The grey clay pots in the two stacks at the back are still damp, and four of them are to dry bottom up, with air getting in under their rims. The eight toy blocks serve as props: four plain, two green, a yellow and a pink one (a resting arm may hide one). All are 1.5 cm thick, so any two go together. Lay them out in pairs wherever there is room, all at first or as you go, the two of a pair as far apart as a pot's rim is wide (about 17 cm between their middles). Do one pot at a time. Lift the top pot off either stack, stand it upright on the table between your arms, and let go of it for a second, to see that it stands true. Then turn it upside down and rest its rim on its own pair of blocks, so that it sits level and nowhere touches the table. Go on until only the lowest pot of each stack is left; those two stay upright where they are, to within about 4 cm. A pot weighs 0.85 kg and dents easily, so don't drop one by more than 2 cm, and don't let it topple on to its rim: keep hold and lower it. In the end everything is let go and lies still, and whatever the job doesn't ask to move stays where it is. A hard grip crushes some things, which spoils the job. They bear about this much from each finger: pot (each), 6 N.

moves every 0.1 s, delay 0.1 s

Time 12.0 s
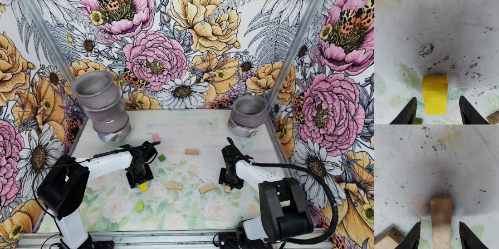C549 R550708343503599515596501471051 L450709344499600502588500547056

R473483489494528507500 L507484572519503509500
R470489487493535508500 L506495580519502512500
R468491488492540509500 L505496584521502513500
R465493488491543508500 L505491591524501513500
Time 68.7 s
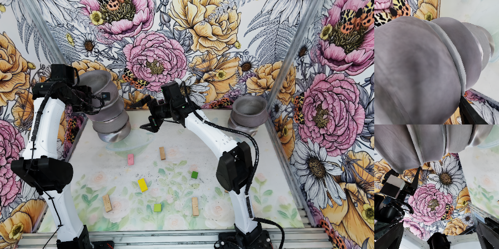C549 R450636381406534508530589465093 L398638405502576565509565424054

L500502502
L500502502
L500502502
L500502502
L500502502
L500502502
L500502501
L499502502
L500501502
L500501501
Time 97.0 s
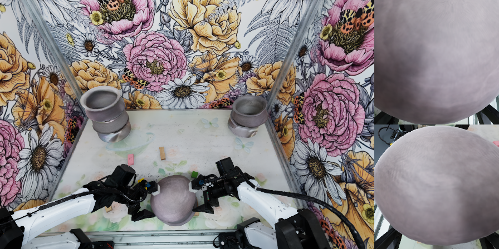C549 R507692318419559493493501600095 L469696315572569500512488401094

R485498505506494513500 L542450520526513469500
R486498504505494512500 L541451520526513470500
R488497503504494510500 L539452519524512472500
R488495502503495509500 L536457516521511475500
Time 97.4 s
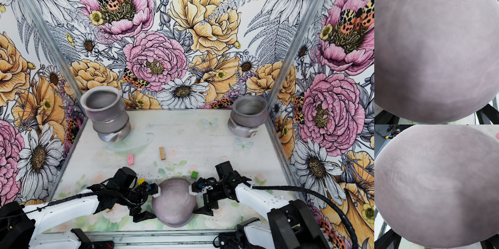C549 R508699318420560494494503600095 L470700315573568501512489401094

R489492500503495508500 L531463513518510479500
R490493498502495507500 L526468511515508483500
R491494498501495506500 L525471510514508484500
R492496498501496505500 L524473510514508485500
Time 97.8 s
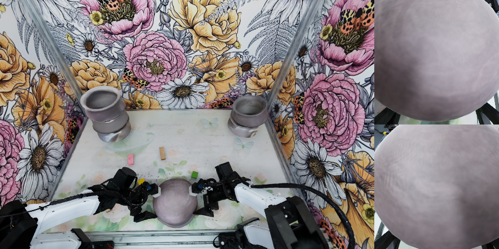C549 R508701318421561493494504600095 L471700315574567501511490401094

R492496498501496505500 L524473510514508485500
R492496498501496505500 L524472510514508484500
R492495498501496505500 L524472510514508484500
R492495498501496505500 L524472510514508484500
R492495498501496505500 L524472510514508485500
R492495498501496505500 L524472510514508485500
R492495498501496505500 L524472510514508485500
R492495498501496505500 L524472510514508485500
R493495497500496504500 L523474510514507485500
R495495496499496504500 L523476511514507485500
R497496496499497502500 L520482511513506487500
R500496496498498500500 L517487511512505489500
R502497496498499499500 L514492510510504491500
R504497497498500498500 L510496509509503493500
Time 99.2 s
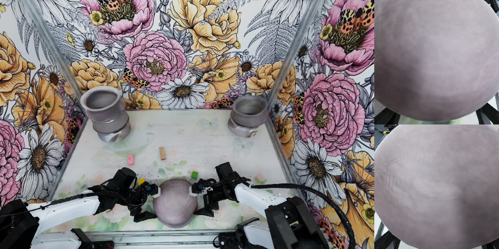C549 R509701317421561494494503600095 L471701315575566501510491401094

R503498498498500498500 L508498508508502495500
R503498500498500498500 L505499507506501496500
R511492501 L498494506506500497500
R519486501 L490489505506500497500
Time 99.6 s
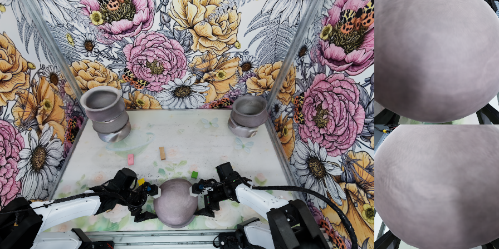C549 R509700317422563494495503600094 L471701315577564501508492401094

R521475501 L487481503505501497500
R519470496496499498500 L484476502504501498500
R514473497487504497500 L484472503504501501500
R512478500479511497500 L485468508504500502500
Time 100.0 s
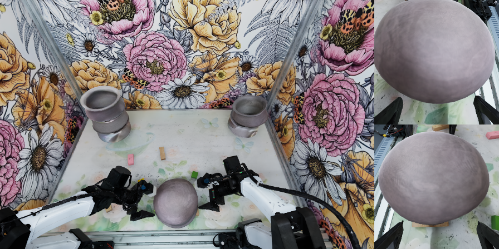C549 R514691321422562498496499600094 L468696316579562503507495400094

R511490509468520495500 L481465518508498505500
R510498516459528494500 L475467525509497507500
R510503522454533494500 L466471533512495510500
R511505526453537493500 L460474539514494513500
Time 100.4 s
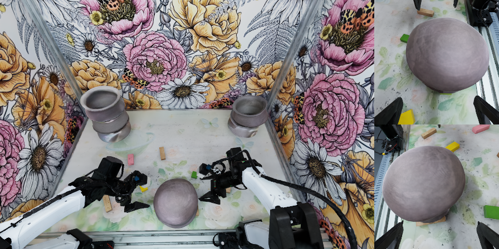C549 R516686327422563497513522597094 L463683322578562509510502401094

R512506528453539493500 L457476542515494516500
R512507529453540492500 L456478544515494518500
R513508530453540492500 L455480546514494520473
R513508531453541492500 L453481546514493521473
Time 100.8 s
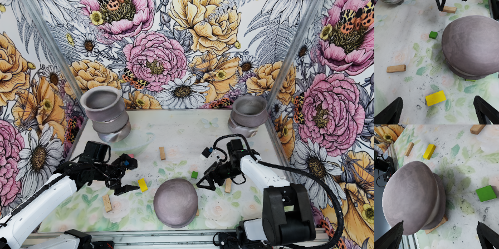C549 R517685337423563498544556570094 L452672336571567524517518403088

R514509531453541492500 L453480546513493522485
R514509531453542492500 L452479546513493523500
R515509531454542492500 L451479547511493523500
R515510530454542492500 L450479548510493524500
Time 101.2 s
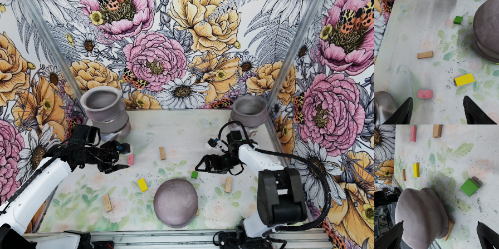C549 R518685349424565500564574522094 L440663351558572538519533408067

R516510530455543493500 L450478547509492524500
R516511530455543493500 L449478546508492525500
R516511530455544493500 L448477546507492525500
R516512531455544494500 L447477546506492525500
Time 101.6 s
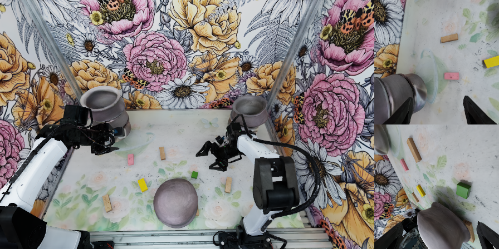C549 R521685359426568502564570468094 L428654367542577548516546413067

R516512530456544494500 L447478545504491525500
R517512530456545494500 L447478543503491525500
R517512529456545494500 L449480540501491525500
R517513530456545495500 L450481536500491524500
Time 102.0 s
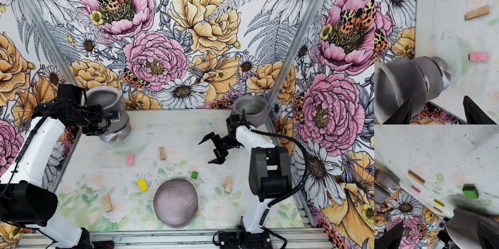C549 R523686371429570505542549423094 L416644383524580556512554417067

R517514529457546495500 L453485530499492522500
R518515528457546495500 L455488526498492521500
R516514517467534495500 L465495513497493516500
R514514507477522495500 L474502503496494512500
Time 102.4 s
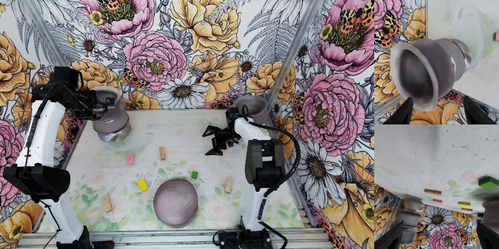C549 R524686381431572508507518402094 L407637395508580559506559419067

R513515498484513495500 L482507495495495508500
R512515496488508494500 L484503498498496507500
R512515497491505494500 L485501502500496506500
R512514498493504494500 L485501503500496506500
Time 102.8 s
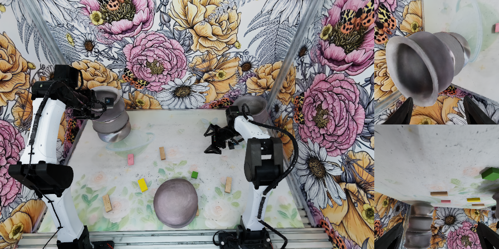C549 R525686382432573508494506400094 L405638394504583556504556417067

R510512499494502495500 L487501503500496505500
R507508499497501497500 L491501503500497503500
R503503499 L495501502
hold
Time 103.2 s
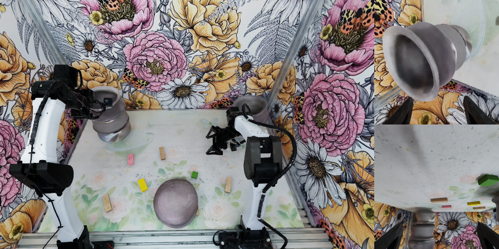C549 R528689382436577506492501400094 L402638395499583556504556417067

hold
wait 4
L501510507
L501520514499500499500
L501529520498500499500
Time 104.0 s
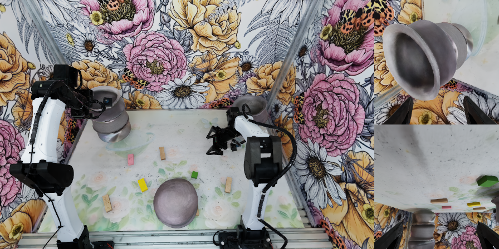C549 R528690382436577506492501400094 L401639395498583556504556417067

L501533524497500498500
L502534523496500498500
L502533519495501498500
R500498501 L503529514496500498500
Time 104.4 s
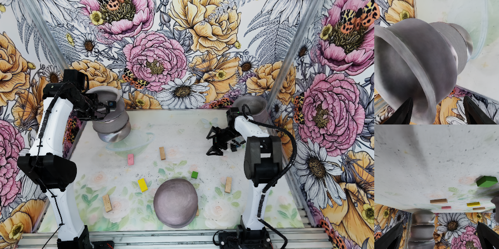C549 R528690381436577505492500400094 L401650401499587550505550413067

R500498501 L504523511497501498500
R500498501 L504519510498501499500
R500498501 L504521510498500499500
R499498501 L504517509
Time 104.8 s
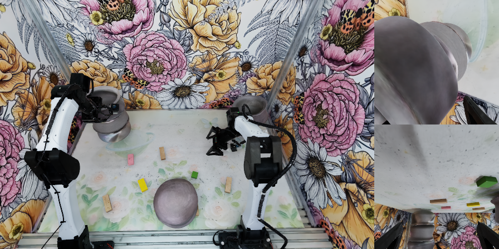C549 R528690381436577505492500400094 L401658403499589546505546411067

R499498501 L504511508499500499500
L504505506
L505502505
L505501501
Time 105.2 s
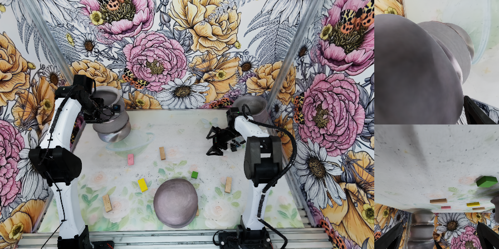C549 R528690381436577505492500400094 L400661406499589545505545411067

L505501499
L505501498
L505501498
L504501498
L503501498
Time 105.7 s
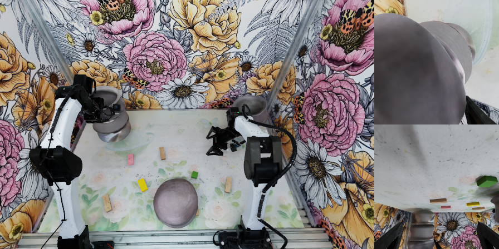C549 R528690381436577505492500400094 L400661406499589545505545411067

L502501498
L502501498
L502501498
hold
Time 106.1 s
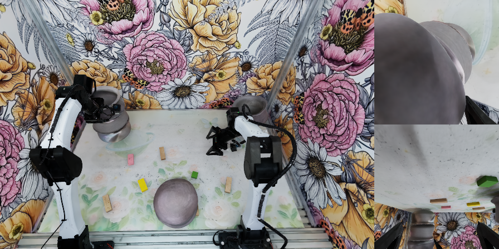C549 R528690381436577506492501400094 L400661406499589545506545411067

hold
L501497500
L501497500
L501497500
L501497500
L501497500
L501497500
L501497500
L500497500
L500497500
L500497500
L500497500
L500497500
L500497500501501500495
L500497500501501500495
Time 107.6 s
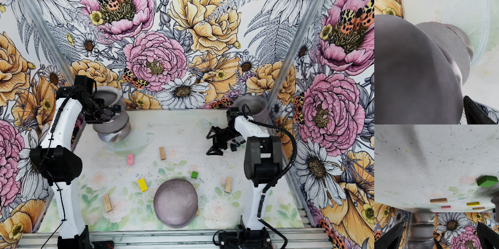C549 R528690381436577506492501400094 L401662406499590544506544410066

L500497500501500500495
L499498500501500500495
L499498500500500500495
L499498500500500500495
